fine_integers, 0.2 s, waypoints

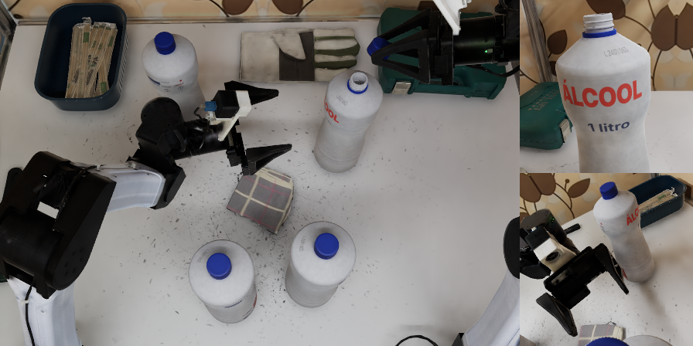R 412 -164 325, 16 92 -35, 90 -28 -34, 30. L 386 -23 181, 20 -98 4, -97 -20 -10, 90. Camera -1 -2 854, 40 1 -92, 0 -100 -1
41179,-16434,32528,-17721,-10015,-8975,3036,38596,-2280,18079,12857,-11577,14492,8980

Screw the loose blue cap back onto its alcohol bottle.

39877,-18520,29824,-18291,-12293,-8721,1404,39280,-3067,15871,12651,-11538,13496,9037
